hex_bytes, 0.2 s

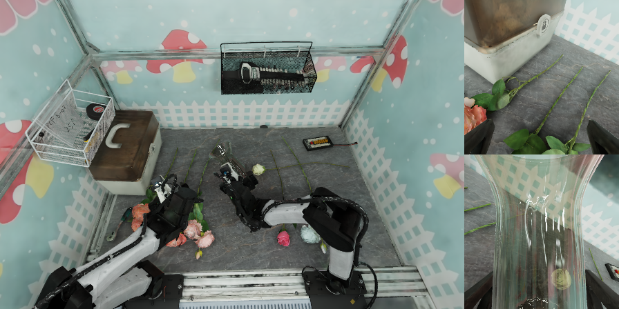R 24 753 496, -12 25 96, 85 -47 23, 88. L -219 740 403, -36 46 81, 86 -19 48, 93. Camera 889, 1 79 62, 100 -1 0

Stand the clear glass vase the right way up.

7D46AE80F7E98E892E7E9800800800800800800000
